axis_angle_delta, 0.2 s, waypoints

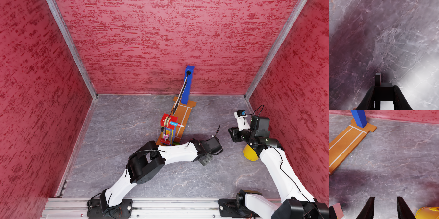R 325 -303 184, 71 14 -69, 18 -98 -1, 30. L 253 -155 42, 38 -27 -89, -73 -68 -11, 24. Camera -127 61 893, 64 -1 -77, 0 -100 1

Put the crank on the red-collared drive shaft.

right position: -1.3 2.5 -0.9; rotation: 0.35 0.85 -0.39 14.0; gripper: 3.0
left position: -0.9 2.1 3.4; rotation: 0.57 -0.59 -0.57 14.6; gripper: 0.0
